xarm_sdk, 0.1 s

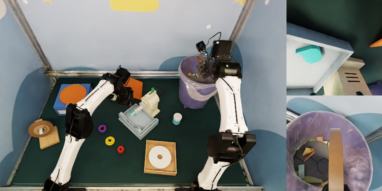R 485 -354 372, 80 -12 -59, 21 -86 46, 12. L 473 15 100, 14 -39 -91, 94 -22 24, 42. Camera -133 -43 882, 64 -2 -76, 0 -100 2
right.set_servo_cartesian([485.5, -354.3, 372.4, 141.8, -41.8, 41.5])
right.set_gripper_position(108)
left.set_servo_cartesian([472.9, 15.2, 100.0, 165.0, 19.4, 71.7])
left.set_gripper_position(382)

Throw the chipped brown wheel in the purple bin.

right.set_servo_cartesian([504.1, -375.3, 398.8, 134.1, -45.5, 46.6])
right.set_gripper_position(0)
left.set_servo_cartesian([462.2, 13.7, 74.8, 169.5, 18.1, 73.2])
left.set_gripper_position(378)
